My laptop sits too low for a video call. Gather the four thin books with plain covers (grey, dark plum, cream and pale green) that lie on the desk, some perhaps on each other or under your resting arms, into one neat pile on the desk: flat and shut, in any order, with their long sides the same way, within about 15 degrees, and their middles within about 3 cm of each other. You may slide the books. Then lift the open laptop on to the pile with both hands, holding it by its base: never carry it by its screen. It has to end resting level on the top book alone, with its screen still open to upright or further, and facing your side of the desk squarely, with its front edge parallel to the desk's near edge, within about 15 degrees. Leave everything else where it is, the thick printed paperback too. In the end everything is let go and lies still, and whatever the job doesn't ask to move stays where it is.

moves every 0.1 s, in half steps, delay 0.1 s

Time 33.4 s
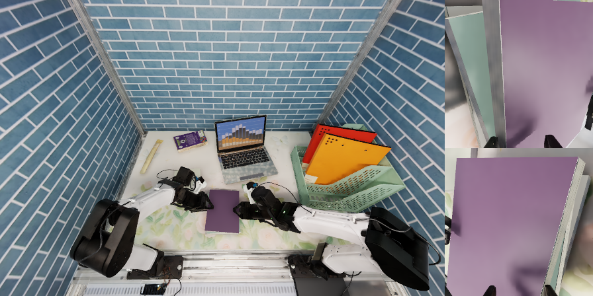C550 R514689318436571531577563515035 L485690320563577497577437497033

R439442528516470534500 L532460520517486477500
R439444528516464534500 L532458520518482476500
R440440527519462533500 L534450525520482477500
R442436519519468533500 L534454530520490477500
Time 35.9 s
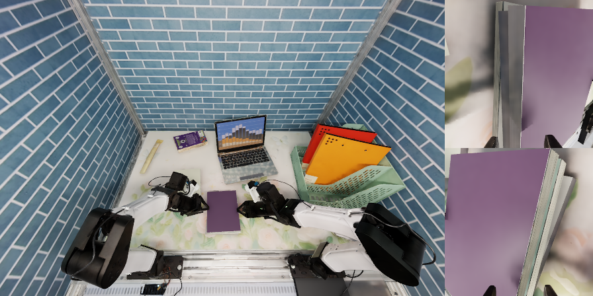C550 R518693319433571522574563522035 L480693319564577505576436510033

R439462549491496500500 L441448550505502498500
R409468571485496499500 L411460563502502501500
R390482586481496497500 L386474575500502504500
R384488587477496497500 L381480572500506504500
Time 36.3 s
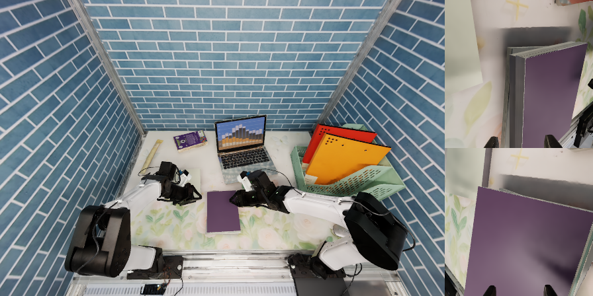C550 R510687327433571520574564522035 L472686329564577510576436510033

R385494581474496497500 L383484564501508503500
R385500577471494495500 L385488560501510503500
R400508566469496494500 L396494553499510502500
R410516556465496493500 L406498547499510502500
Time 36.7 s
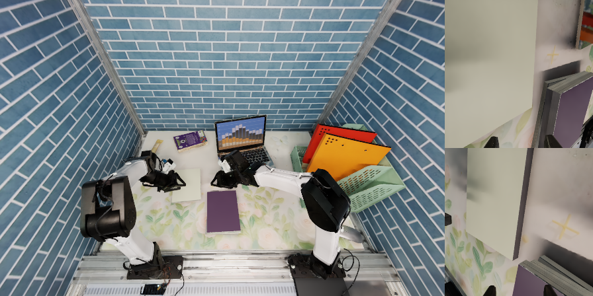C550 R485684348432572512573566518035 L449685346561578511577438513033

R437528536466496491500 L427504533498508499500
R452534522466496491500 L441508525497506496500
R476548503466496491500 L460520510498504495500
R488556498468498492500 L471530507
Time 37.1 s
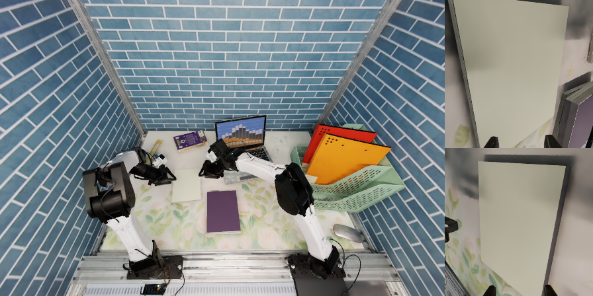C550 R472686358432573503573567513035 L437689353562578510577438512033

R500552491477498492500 L484528500
R507544490482500495500 L490520501
R508524493490500497500 L493508505
R505508498494502499500 L495502502
